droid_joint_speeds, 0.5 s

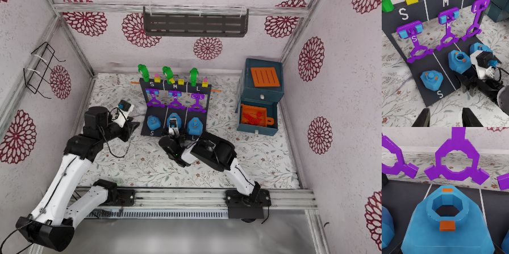R joints 60 129 58 44 54 23, 353 40 48, 96 6 -26, 6 -100 0, 73. L joints -14 50 51 -39 17 12, 257 190 259, 67 -47 -58, -58 -82 -1, 36. Camera -150 -33 972, 48 -1 -88, 0 -100 2

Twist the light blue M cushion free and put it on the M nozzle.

[0.00, 0.12, 0.01, 0.10, 0.00, -0.02, 0.65, 0.00, 0.00, 0.00, 0.00, 0.00, 0.00, 0.62]
